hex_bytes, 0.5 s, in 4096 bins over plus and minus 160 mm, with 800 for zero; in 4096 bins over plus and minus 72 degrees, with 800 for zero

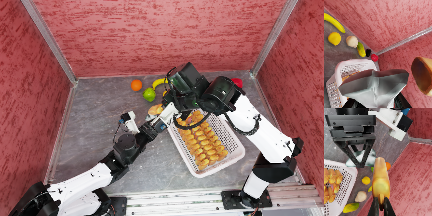R 2 542 372, -53 76 38, -63 -65 42, 5. L -40 664 384, 51 8 85, 44 -88 -19, 41. Camera 890, -1 83 56, 100 2 0

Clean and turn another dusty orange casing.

7FA7FA8017FD80A806FFF8087FD7FC7FC7FD800AB7
